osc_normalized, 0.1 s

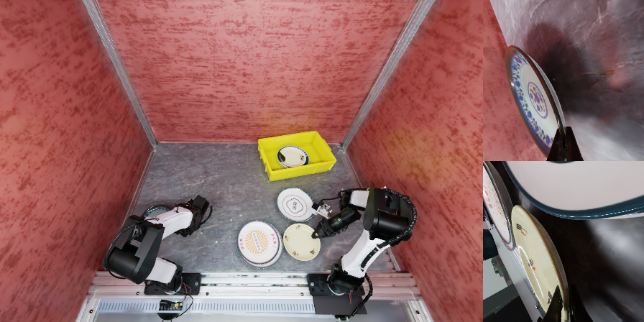R 176 -266 28, -26 69 -68, 22 -64 -74, 6. L 215 357 40, 23 69 -69, -26 -64 -73, 5. Camera -121 59 889, 64 -1 -77, 0 -100 1

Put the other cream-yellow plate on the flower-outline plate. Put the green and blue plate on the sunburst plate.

[0.012, -0.006, 0.053, 0.000, -0.001, -0.018, 1.00, 0.041, -0.066, 0.040, -0.006, -0.024, -0.056, 1.00]
